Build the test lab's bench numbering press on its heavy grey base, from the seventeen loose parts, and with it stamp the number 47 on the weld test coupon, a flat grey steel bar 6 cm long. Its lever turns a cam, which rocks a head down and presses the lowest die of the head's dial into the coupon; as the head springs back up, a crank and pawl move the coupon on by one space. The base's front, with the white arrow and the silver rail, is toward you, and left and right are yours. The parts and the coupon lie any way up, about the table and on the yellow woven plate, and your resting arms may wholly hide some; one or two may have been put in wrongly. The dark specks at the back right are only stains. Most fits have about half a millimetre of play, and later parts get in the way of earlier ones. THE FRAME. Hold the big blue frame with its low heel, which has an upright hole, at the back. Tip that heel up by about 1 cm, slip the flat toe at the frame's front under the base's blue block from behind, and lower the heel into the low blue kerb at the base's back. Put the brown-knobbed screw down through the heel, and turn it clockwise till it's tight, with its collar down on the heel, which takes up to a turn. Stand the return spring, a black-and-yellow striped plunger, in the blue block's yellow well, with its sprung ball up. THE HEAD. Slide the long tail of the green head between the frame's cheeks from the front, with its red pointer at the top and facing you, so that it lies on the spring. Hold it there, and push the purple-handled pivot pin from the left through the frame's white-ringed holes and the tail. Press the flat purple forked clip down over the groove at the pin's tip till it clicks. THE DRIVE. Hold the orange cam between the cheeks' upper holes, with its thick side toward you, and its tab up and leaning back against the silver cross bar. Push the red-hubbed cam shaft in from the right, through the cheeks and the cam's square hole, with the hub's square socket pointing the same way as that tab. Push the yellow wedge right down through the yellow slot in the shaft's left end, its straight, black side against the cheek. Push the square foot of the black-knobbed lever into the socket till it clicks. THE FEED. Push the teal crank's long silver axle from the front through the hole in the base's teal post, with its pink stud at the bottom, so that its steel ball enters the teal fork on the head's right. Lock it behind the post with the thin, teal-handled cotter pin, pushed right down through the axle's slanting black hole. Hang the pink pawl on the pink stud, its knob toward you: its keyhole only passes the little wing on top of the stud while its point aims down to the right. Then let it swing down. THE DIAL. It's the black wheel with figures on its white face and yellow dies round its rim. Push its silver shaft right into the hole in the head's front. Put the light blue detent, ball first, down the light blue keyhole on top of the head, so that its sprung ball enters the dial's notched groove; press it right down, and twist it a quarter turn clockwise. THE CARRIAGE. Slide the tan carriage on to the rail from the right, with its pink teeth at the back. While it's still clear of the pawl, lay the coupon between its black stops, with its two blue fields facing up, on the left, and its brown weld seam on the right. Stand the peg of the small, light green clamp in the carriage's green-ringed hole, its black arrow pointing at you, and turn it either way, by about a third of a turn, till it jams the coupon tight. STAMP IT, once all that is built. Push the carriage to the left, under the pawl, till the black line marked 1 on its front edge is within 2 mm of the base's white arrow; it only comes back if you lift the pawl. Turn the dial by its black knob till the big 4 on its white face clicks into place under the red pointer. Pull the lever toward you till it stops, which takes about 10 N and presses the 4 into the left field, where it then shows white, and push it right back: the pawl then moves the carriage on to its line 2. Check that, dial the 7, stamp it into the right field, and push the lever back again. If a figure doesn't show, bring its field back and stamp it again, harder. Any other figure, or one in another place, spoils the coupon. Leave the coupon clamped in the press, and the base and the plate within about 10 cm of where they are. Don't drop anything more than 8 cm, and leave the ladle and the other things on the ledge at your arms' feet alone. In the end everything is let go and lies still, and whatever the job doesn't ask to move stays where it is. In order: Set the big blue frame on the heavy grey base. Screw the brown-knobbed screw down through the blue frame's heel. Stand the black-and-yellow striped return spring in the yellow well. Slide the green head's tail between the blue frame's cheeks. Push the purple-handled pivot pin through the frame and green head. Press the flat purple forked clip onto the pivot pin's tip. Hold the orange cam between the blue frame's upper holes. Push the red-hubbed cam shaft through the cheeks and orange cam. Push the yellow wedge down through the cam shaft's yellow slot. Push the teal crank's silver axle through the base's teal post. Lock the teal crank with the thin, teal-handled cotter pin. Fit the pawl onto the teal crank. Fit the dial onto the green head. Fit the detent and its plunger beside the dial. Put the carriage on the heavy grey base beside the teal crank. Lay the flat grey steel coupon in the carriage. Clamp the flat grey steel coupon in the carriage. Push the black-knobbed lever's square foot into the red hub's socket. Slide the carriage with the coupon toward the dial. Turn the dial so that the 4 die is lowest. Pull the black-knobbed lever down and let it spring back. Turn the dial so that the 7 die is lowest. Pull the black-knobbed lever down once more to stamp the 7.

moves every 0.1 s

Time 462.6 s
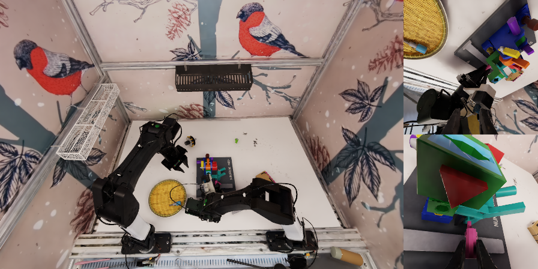C550 R516707341522547586590457501011 L480669340541591490565479573022

R498501499
hold
hold
hold
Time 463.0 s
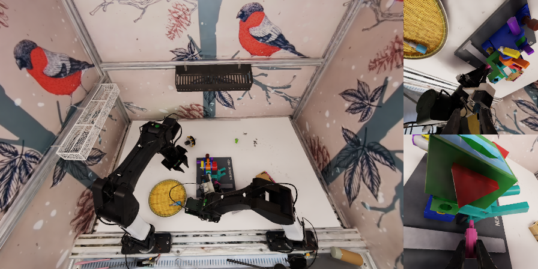C550 R516708341521548585590456502011 L480669340541591490565479573022

R500498500
R500498500
R500498500
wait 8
R500498500501501500491
R500498500
R499498500
R500499501
